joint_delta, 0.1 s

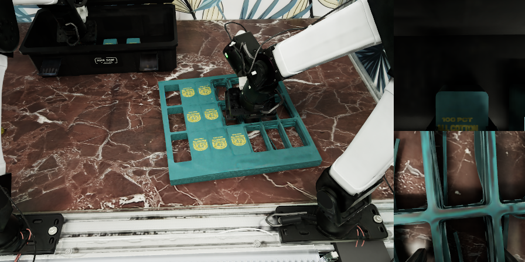R joints 29 90 40 -19 11 24, 285 -181 19, 38 0 -92, 5 -100 2, 64. L joints -6 138 112 -40 -3 -7, 558 262 27, 40 2 -92, 4 -100 0, 38. Camera -201 -38 563, 62 -3 -78, -4 -100 1

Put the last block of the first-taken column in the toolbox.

R496496495465492548500 L500496497499499501487
